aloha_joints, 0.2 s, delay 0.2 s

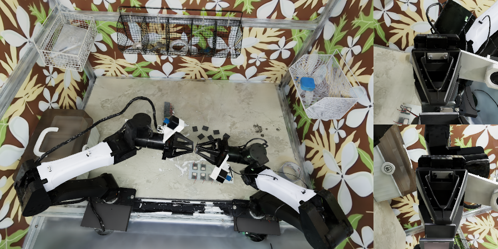R joints 34 57 13 61 -53 -61, 136 -42 273, 0 99 16, 26 -16 95, 22. L joints -49 56 38 5 39 -6, 136 -7 284, 1 -98 -19, -96 -6 26, 28. Camera -169 -16 926, 52 3 -85, 9 -100 2
[-0.852, 0.986, 0.663, 0.092, 0.687, -0.108, 0.31, 0.598, 1.001, 0.229, 1.073, -0.931, -1.072, 0.24]

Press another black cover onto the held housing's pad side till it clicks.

[-0.881, 1.013, 0.663, 0.126, 0.660, -0.119, 0.16, 0.598, 1.001, 0.229, 1.073, -0.931, -1.072, 0.10]
